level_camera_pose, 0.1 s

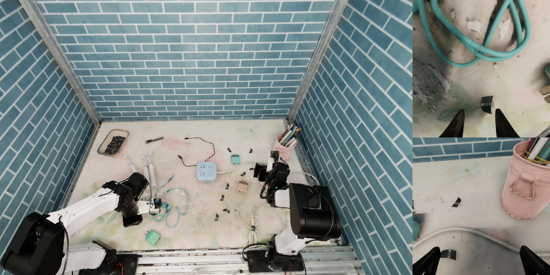R 287 819 518, 7 47 88, 100 1 -9, 92. L -286 856 287, -2 100 0, 35 1 -94, 36. Camera 881, 0 76 65, 100 0 0
R572705380507547588600501491092 L428714322498600500535501406036

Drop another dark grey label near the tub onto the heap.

R572705380507546588600501491092 L429715320499600499536499407036
